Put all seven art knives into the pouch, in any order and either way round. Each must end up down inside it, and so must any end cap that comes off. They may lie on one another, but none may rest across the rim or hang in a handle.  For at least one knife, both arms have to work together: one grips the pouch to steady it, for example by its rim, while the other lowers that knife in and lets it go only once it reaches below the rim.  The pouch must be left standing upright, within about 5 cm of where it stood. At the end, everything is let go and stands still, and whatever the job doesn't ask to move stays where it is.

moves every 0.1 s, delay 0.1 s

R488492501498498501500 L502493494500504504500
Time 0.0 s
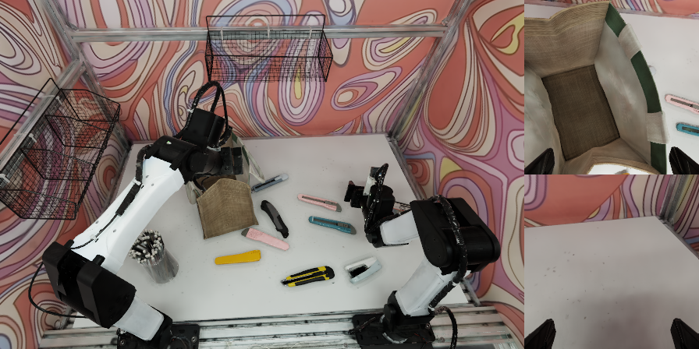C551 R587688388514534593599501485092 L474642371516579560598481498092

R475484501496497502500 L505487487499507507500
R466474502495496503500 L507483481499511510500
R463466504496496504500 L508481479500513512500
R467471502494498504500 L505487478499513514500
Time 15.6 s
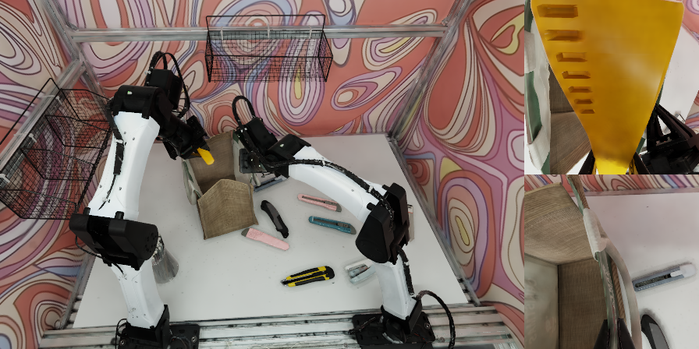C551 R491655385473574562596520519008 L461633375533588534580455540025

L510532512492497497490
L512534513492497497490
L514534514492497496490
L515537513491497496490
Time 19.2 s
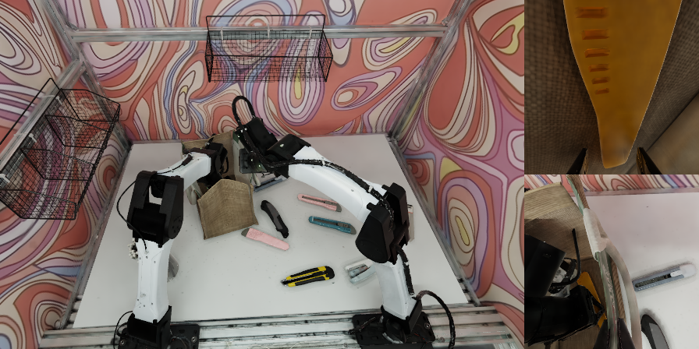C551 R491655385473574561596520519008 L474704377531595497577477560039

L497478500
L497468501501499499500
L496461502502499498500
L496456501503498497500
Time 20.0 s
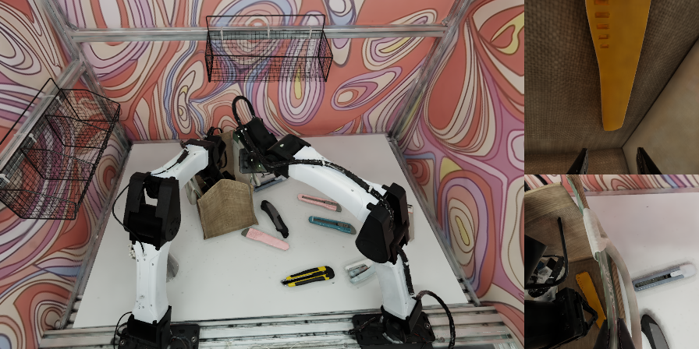C551 R491655385473574561596520519008 L473692375531595496577478560039

L497449503505498496500
L497460501504498496500
L498468501504498496500
L498476501503498497500
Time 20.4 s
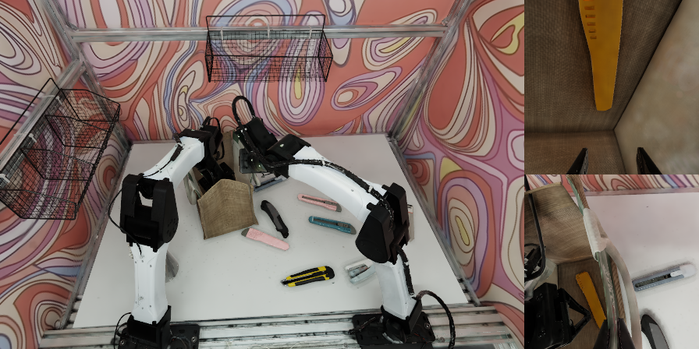C551 R491655385473574561596520519008 L473685376532595497577476560039

L498478503504498497500
L498478504504498497500
L498479505504498497500
L499480505504499497500
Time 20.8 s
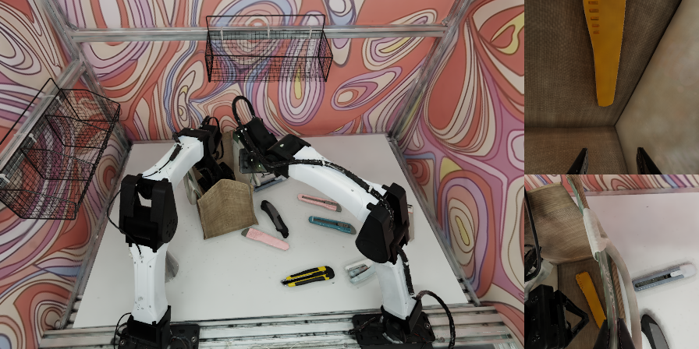C551 R491655385473574561596520519008 L472684375532595497576476560039

L500486503503499498500
L501493500
hold
L500503500
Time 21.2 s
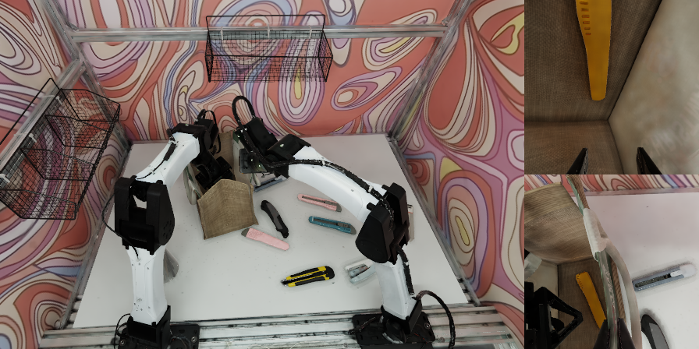C551 R491655385473574561596520518008 L472679376534594501575472560039

L500503500
L500503500
L500503500
L500503500
L500503500
L500503500
L500503500
L500503500
L500493500501500500500
L499483500502500500500
L499474500503501500500
L499467499505501500500
L497465497505502501500
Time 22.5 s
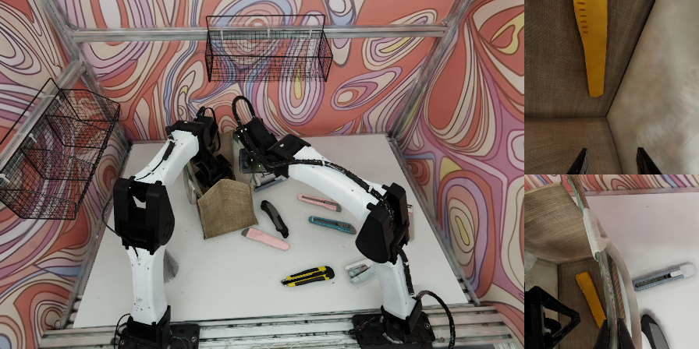C551 R491655385473574561596520518008 L472675377534594502575471559039

L496464493505502501500
L494461493506503501524
L491461491507503501524
L489462491507504501513
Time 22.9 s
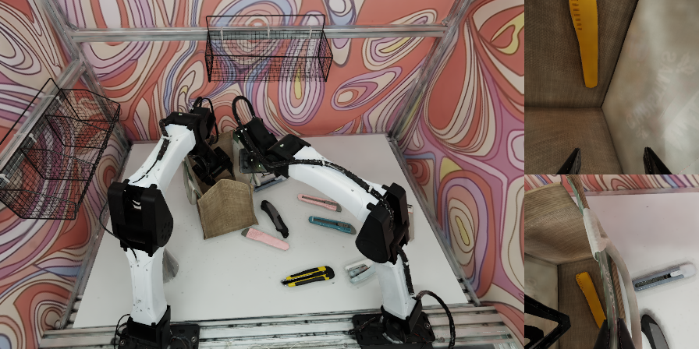C551 R491655385473574561596520518008 L472665376535594506576468557062

L487464490507504501500
L486464490508504501500
L486464488508504502500
L487463487509505502500
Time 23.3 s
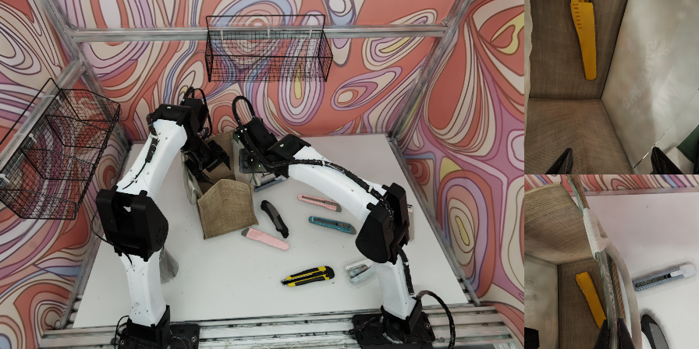C551 R491655385473574561596520518008 L469657374535593509577465554063

L488463486510505502500
L488464483510506502500
L489464482510507502500
L491464480511508502500
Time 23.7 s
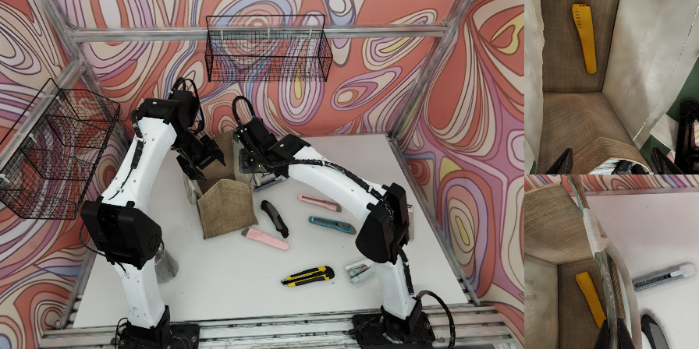C551 R491655385473574561596520518008 L467646369535592515579462547063

L493465478512508502500
L495468475512509503500
L497473473511510503500
L501482471509512505500
